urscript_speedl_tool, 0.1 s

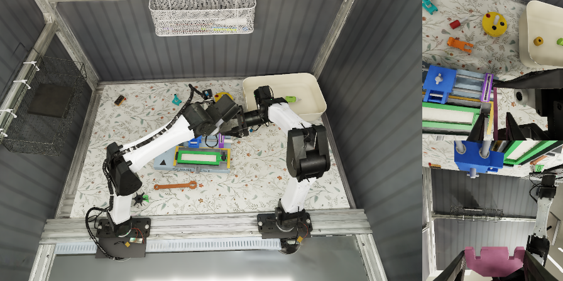R 25 763 508, -96 25 -11, 14 9 -99, 63. L 6 729 500, 13 79 60, 97 -24 10, 20. Camera 959, -2 86 50, 100 3 0

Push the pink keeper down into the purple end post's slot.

speedl(in_tool([0.005, -0.005, -0.002, 0.02, 0.03, -0.03]), a=5) # right
rq_move(194) # right
speedl(in_tool([0.001, -0.004, 0.000, 0.00, 0.00, 0.00]), a=5) # left
rq_move(255) # left
